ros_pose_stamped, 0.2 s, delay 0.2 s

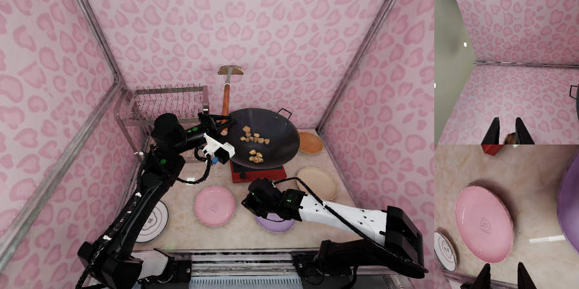R 212 -30 125, 36 43 -83, -37 -74 -55, 25. L 302 34 515, 33 -93 15, 5 -14 -99, 18. Camera -96 80 871, 66 0 -75, -3 -100 -3
right_pose: {position: {x: 0.2119, y: -0.0298, z: 0.1248}, orientation: {x: -0.925, y: 0.239, z: -0.128, w: 0.267}}
right_gripper: {position: 0.0254}
left_pose: {position: {x: 0.3017, y: 0.0335, z: 0.5152}, orientation: {x: -0.109, y: 0.644, z: -0.746, w: 0.129}}
left_gripper: {position: 0.0183}

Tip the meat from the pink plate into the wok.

right_pose: {position: {x: 0.2214, y: -0.0648, z: 0.1391}, orientation: {x: -0.938, y: 0.168, z: -0.149, w: 0.266}}
right_gripper: {position: 0.0267}
left_pose: {position: {x: 0.3065, y: -0.0110, z: 0.4799}, orientation: {x: -0.139, y: 0.647, z: -0.743, w: 0.101}}
left_gripper: {position: 0.0000}
